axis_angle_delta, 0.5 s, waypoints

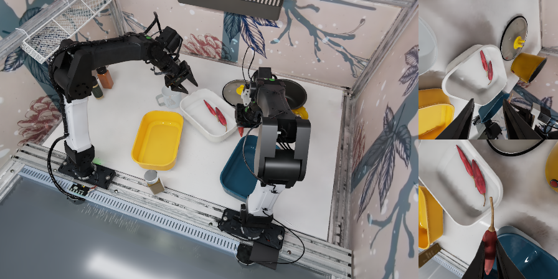R 305 -175 126, 14 32 -94, 36 -90 -25, 18. L 398 55 148, 19 -56 -81, 47 -67 57, 46. Camera -252 -246 842, 53 18 -83, 33 -94 0

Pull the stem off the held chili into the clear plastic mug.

right position: 7.4 8.7 2.7; rotation: 0.91 0.23 -0.34 21.8; gripper: 1.6
left position: 1.9 -8.9 2.1; rotation: -0.70 -0.55 -0.45 27.3
